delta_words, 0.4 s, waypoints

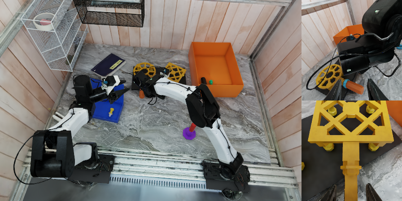R 74 838 588, 37 72 59, 85 0 -52, 42. L -107 680 491, 88 12 47, 43 26 -87, 35. Camera 894, 1 85 52, 100 -1 0

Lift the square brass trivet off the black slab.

R right 1 away 3 tipaway 0 close 42 L right 35 up 32 near 71 tipaway 29 cw 12 tipleft 1 open 1
